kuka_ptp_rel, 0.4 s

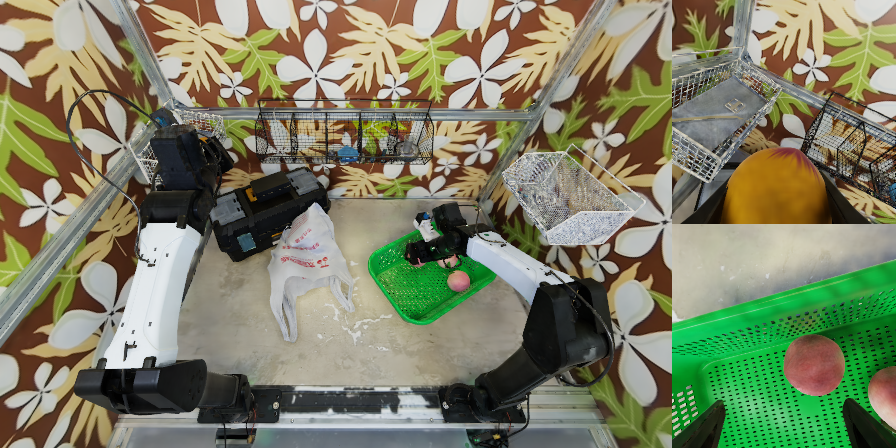R joints 11 98 72 -39 -8 -3, 390 -206 109, 37 21 -90, 28 -95 -11, 84. L joints 1 86 102 -29 -15 -23, 448 358 460, 94 28 -21, 33 -89 32, 53. Camera -50 65 802, 63 0 -77, 0 -100 0

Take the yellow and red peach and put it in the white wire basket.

R: PTP_REL {A1 -0.26, A2 -0.16, A3 -1.92, A4 1.25, A5 2.62, A6 -0.89}
R: GRIP(83.6)
L: PTP_REL {A1 0.56, A2 3.04, A3 6.17, A4 -4.81, A5 -1.98, A6 -1.71}
L: GRIP(12.4)
